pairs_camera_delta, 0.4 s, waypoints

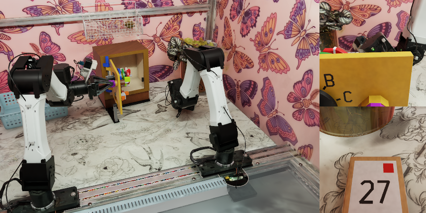R 145 -26 1404, 36 -5 93, 91 22 -34, 47. L -199 -91 1144, 95 -17 27, 32 51 -80, 9. Camera 715, 0 -86 -51

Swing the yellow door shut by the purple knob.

R: position x=-1 y=+6 z=+0 rotation rx=-1.5 ry=+0.1 rz=-0.8 grip=-43 | L: position x=+3 y=+2 z=+2 rotation rx=-0.7 ry=-0.9 rz=-0.5 grip=-9
